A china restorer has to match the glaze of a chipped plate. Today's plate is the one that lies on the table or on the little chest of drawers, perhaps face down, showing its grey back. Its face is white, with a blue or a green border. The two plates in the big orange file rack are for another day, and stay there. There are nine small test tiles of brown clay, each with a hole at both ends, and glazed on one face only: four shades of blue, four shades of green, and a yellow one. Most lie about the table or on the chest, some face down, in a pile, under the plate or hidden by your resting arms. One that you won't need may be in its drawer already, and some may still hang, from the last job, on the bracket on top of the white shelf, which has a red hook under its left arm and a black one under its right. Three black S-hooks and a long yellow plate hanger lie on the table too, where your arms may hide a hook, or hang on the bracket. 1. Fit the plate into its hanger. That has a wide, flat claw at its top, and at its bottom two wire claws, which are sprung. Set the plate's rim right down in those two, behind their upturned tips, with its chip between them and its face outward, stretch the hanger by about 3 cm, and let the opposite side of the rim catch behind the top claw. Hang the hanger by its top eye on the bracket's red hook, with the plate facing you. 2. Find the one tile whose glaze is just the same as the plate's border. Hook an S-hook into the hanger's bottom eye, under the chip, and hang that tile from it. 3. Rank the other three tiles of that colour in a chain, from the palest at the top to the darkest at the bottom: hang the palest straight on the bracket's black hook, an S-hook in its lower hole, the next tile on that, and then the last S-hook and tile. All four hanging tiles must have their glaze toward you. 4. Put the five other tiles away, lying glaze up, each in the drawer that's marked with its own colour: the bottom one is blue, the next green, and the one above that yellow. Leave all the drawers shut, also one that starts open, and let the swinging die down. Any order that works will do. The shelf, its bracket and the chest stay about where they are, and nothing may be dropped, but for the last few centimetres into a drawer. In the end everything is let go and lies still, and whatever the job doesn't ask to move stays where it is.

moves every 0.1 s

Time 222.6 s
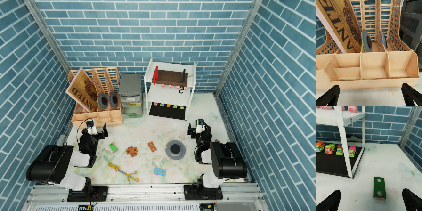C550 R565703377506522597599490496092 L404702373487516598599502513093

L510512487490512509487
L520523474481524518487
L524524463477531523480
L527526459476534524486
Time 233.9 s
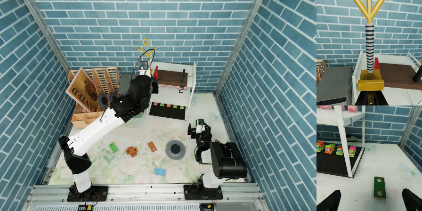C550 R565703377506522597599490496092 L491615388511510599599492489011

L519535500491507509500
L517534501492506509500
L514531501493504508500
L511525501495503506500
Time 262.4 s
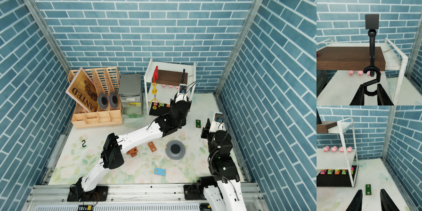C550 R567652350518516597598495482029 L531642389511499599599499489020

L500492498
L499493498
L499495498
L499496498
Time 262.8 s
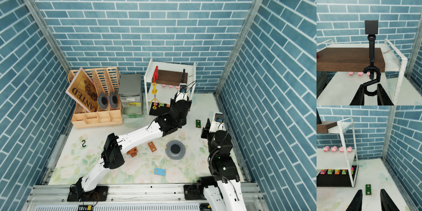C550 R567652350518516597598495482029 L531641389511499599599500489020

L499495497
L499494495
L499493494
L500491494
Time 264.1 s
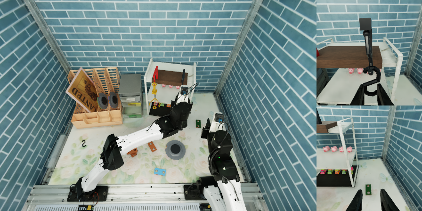C550 R567652350518516597598495482029 L531641386511500599599500489020

L494488484
L495488486
L496488486
L497489487
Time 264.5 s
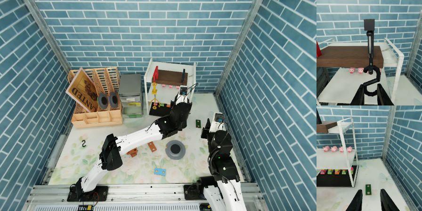C550 R567652350518516597598495482029 L531641385510499599599500490020

L497489487
L497489486
L497488486
L498489488
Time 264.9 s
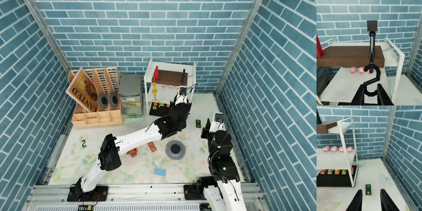C550 R567652350518516597598495482029 L530641384510500599599500490021

L500490490
L500490493
L499491496
L498492499
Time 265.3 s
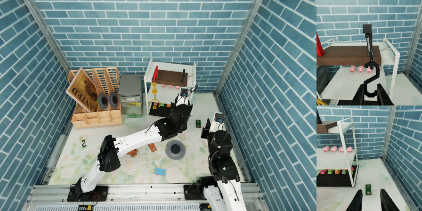C550 R567652350518516597598495482029 L531640382511500599599501489021

L497494501
L497494502
L498494502
L498495502
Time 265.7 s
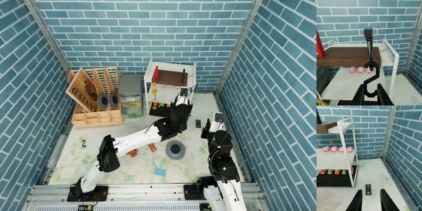C550 R567652350518516597598495482029 L530639381511500599599500489021

L499499503
L498504507
L498506508
L499506507
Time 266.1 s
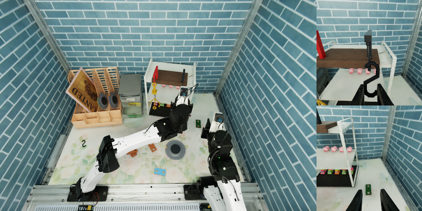C550 R567652350518516597598495482029 L531637380512498599599498488021

L500506505
L500506505
L500506505
L501506504
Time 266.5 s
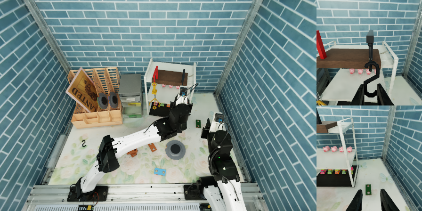C550 R567652350518516597598495482029 L530637381511498599599498489021

L502506502
L503506501
L503505501
L503505501
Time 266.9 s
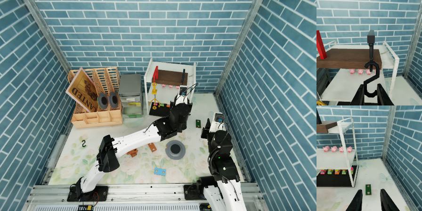C550 R567652350518516597598495482029 L530637381511498599599498489021

L502505500
L501504500
L501502500
L501502500
L499503486502506499500
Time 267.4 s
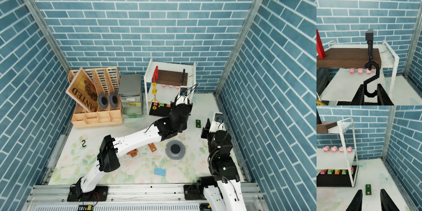C550 R567652350518516597598495482029 L530638381511499599599499489021

L497504472505512498500
L487514466508524501500
L480504462512535498500
L475497463514542496500
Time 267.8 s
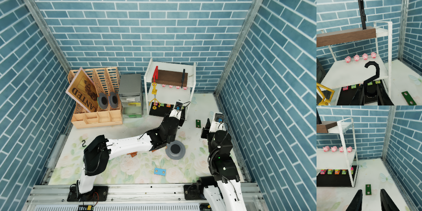C550 R567652350518516597598495482029 L525657373532503595594511468021

L475494466516545495500
L475502477516546496500
L478512481516547499500
L480517488516548501500
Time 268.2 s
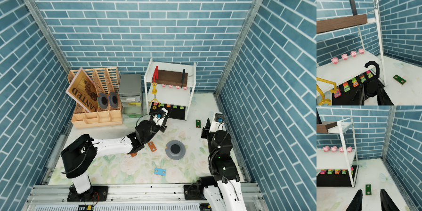C550 R567652350518516597598495482029 L513669371565500576575517436020

L480519490516549502500
L480518495516550503500
L481527498515550505500
L483535499512548507500
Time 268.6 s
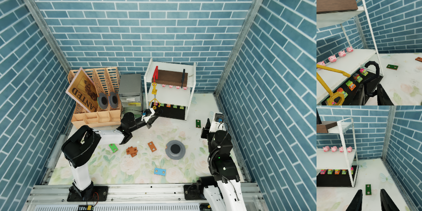C550 R567652350518516597598495482029 L503678378586498551549526417020

L484530501511545506500
L488515503512538503500
L488509506511532503500
L494505498507523502500
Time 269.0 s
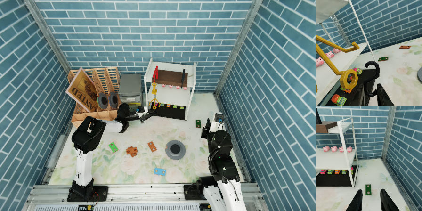C550 R567652350518516597598495482029 L497688386598500520519535408020

L498503491503515502500
L501502486501510501500
L502501488500507501500
L502501491500505500500
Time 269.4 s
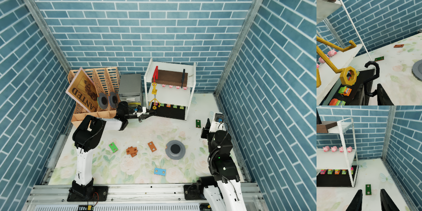C550 R567652350518516597598495482029 L495689386600501510508538408020

L502500493499503500500
L502500495
L502500497
L501500497
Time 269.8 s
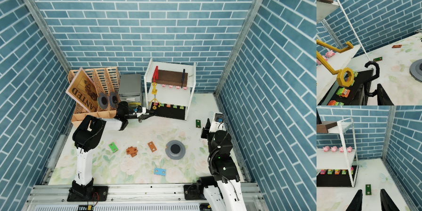C550 R567652350518516597598495482029 L495689385600501508507538408020

L501500498
hold
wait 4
L502498502501497497500
L504495504502494493500
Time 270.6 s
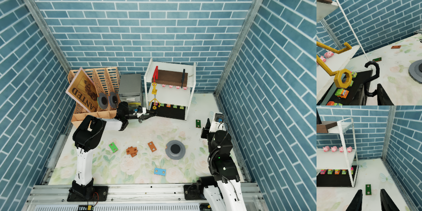C550 R567652350518516597598495482029 L496688384600500507507538408021

L505496506502492491500
L504499509502490491500
L501501511501489491500
L500499512502488490500
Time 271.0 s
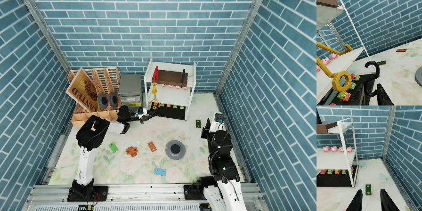C550 R567652350518516597598495482029 L498689385599493514515538409021

L499498512502488490500
L500499512502489490500
L500501511502489491500
L500503510501490491500
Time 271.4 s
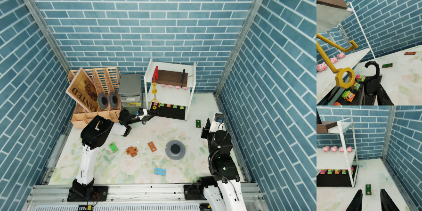C550 R567652350518516597598495482029 L499689387596485522526537411021

L500502508501492494500
L499501506501494496500
L495499510501495497500
L491500514500496498500
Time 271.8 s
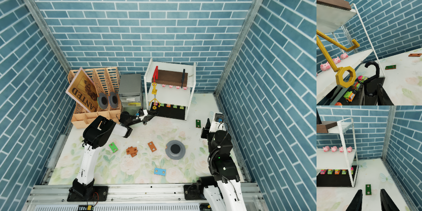C550 R567652350518516597598495482029 L499689387595481525530537412021

L491501516500496499500
L492501518500497499500
L491499520501497499500
L491499520
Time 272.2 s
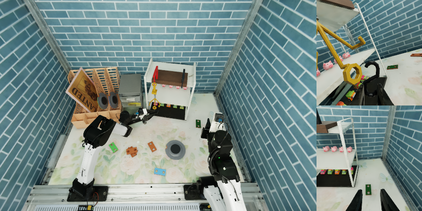C550 R567652350518516597598495482029 L498689390595480525531537412021

L491501518
L492502517
L493502515
L494503513
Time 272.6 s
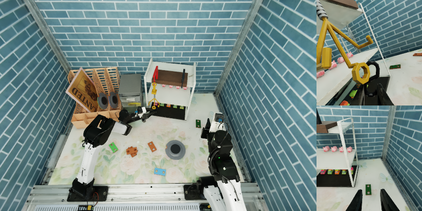C550 R567652350518516597598495482029 L497689392595480526532537413021

L495503510
L496505509
L497506508
L497508508
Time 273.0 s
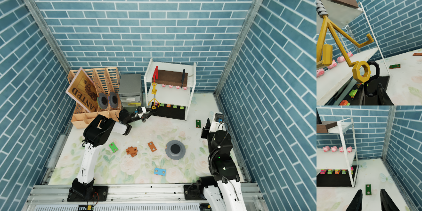C550 R567652350518516597598495482029 L497689393595480525531537413021

L498508507
L497506507
L497503507
L497501507
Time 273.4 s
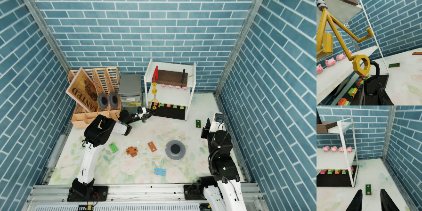C550 R567652350518516597598495482029 L497691393595481526531536412021

L497501507
L497501507
L497500507
L497499506
L497498504
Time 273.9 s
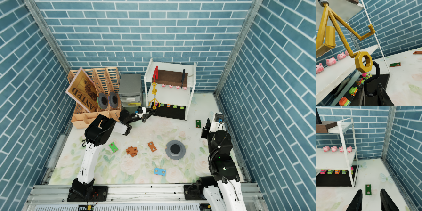C550 R567652350518516597598495482029 L497691394595481526532536412021

L498499503
hold
hold
hold
hold
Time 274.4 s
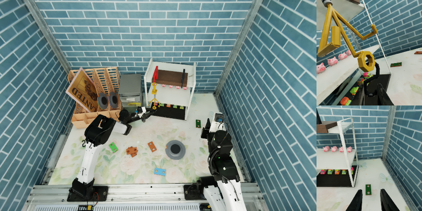C550 R567652350518516597598495482029 L496691395594480527532536413021

hold
L502499496
L505497493502500500500
L506497489
L505496486
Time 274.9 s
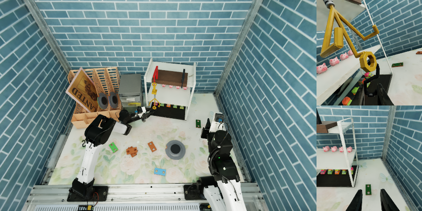C550 R567652350518516597598495482029 L496691395594480528534537414021

L507499481499501501500
L510499477498502503500
L504499478495503508500
L497497481494504512500
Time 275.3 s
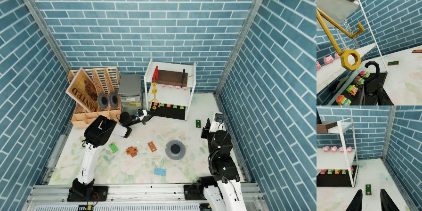C550 R567652350518516597598495482029 L497694391594483528533537413021

L494494486495503511500
L491487486496504512500
L486485486496505513500
L489489487496505510500
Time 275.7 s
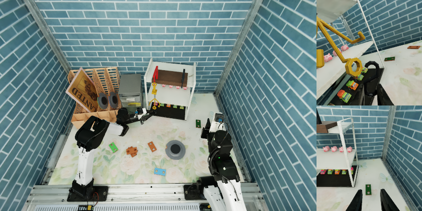C550 R567652350518516597598495482029 L495691388596494528528536411021

L494492488498504506500
L499502488497504504500
L501506488496504504500
L501502489497504502500
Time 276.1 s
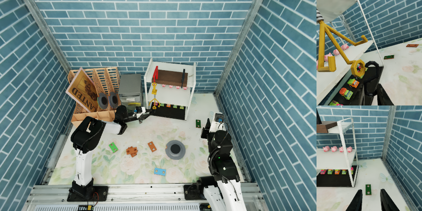C550 R567652350518516597598495482029 L493689388596498528527536411021

L501499489499504502500
L501496490500503501500
L501493493
L500493496
